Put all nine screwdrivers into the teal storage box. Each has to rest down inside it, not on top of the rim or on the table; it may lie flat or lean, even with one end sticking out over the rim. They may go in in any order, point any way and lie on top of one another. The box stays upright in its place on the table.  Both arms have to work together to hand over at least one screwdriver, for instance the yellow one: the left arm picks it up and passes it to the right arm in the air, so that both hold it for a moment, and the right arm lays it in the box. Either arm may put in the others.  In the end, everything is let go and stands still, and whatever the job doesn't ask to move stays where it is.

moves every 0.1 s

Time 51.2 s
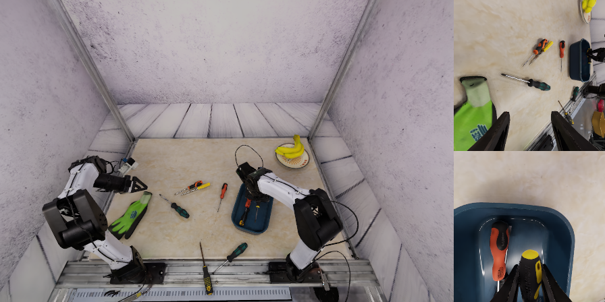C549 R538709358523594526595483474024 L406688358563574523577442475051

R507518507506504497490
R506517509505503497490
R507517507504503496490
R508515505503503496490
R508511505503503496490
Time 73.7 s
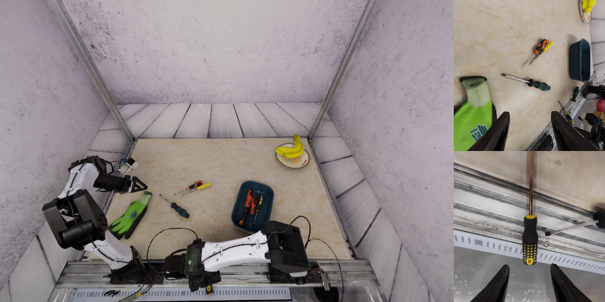C549 R480711275503600491595500532051 L406688358563574523577442475051

R505526494
R506527499
R503520501
R500516500
R499514500
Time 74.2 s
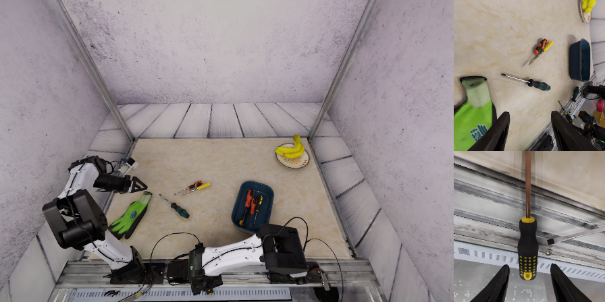C549 R481718274503600491595500531051 L406688358563574523577442475051

R500516500
R502516500
R502516499
R502515499
R503513499
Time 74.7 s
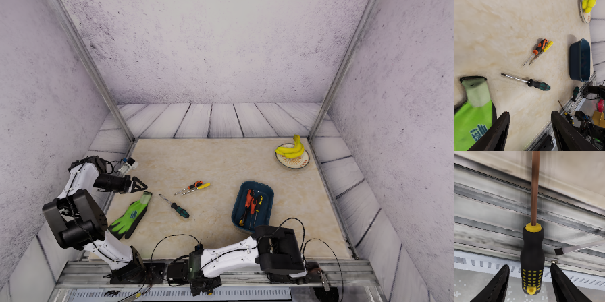C549 R481722274503600491595500531051 L406688358563574523577442475051

R503510500
R504508501
R504507501
R505507501
R505506501
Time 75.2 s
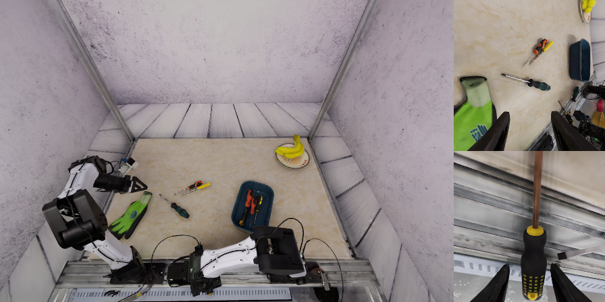C549 R481723274502600491595500531051 L406688358563574523577442475051

R504505501
R502503501
hold
hold
R501501501501500499460
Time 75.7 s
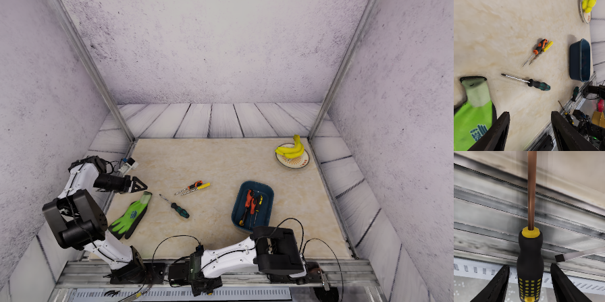C549 R481723274503600491595500531051 L406688358563574523577442475051

R501501500501500500460
R501501501500500499468
R502501501501500499475
R502501501501500499475
R502501501501500499475
R502482501
R502463501
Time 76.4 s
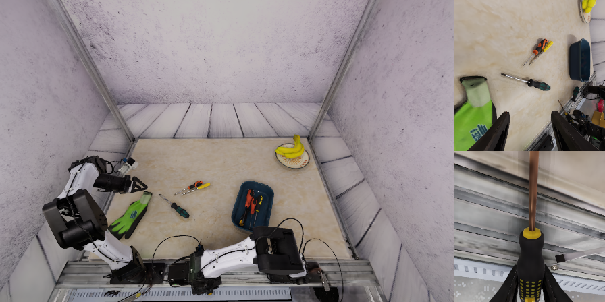C549 R482723274504600491595499531026 L406688358563574523577442475051

R510443511501504498490
R515428520501508500490
R525435530501511500490
R532449537501513498490
R535465537501513496490
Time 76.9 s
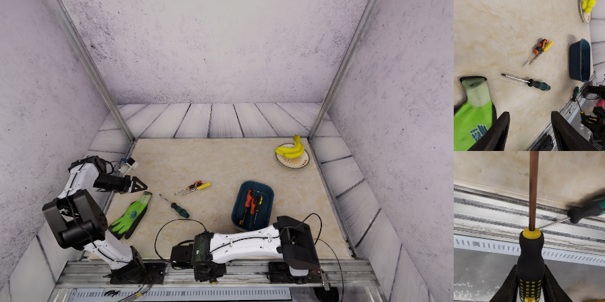C549 R486706280503600491597499523026 L406688358563574523577442475051

R529478527501509495490
R531483526502509495490
R532483529502509496490
R536482535502512497490
R529482530503509498490
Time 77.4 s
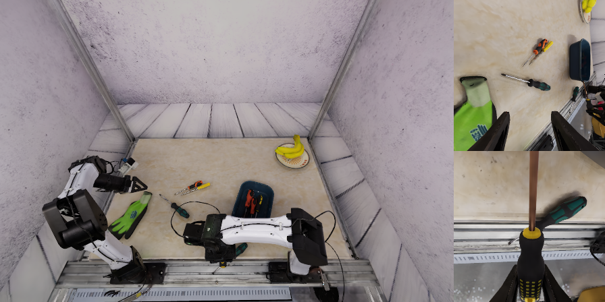C549 R496701293507599489600493504026 L406688358563574523577442475051

R529482529503508498490
R531484530503508497490
R536484534503510496490
R531484529504508497490
R531484527504507497490
